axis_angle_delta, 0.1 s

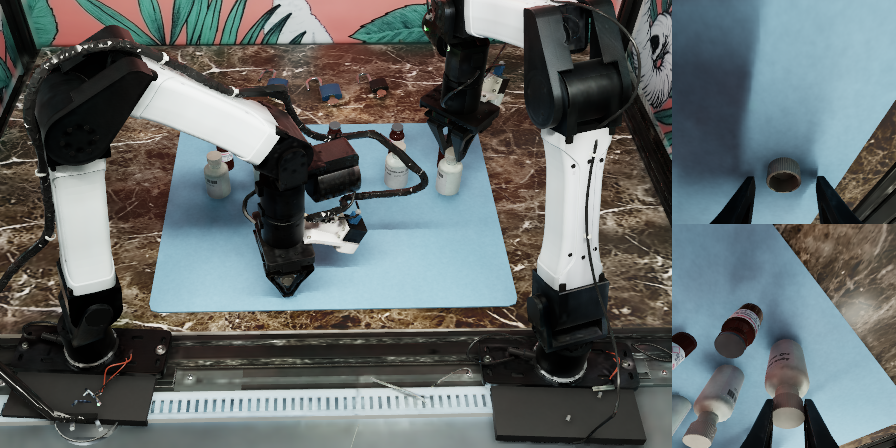R 335 -185 88, -2 0 -100, -65 -76 1, 22. L 126 63 23, -2 4 -100, -95 -31 1, 44. Camera -576 -33 862, 69 2 -72, 3 -100 0

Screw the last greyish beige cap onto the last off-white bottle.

right position: 0.0 0.0 0.0; rotation: 0.13 -0.28 0.95 0.1; gripper: 0.0
left position: 0.3 -0.6 -0.1; rotation: -0.85 -0.53 0.00 1.5; gripper: 4.4
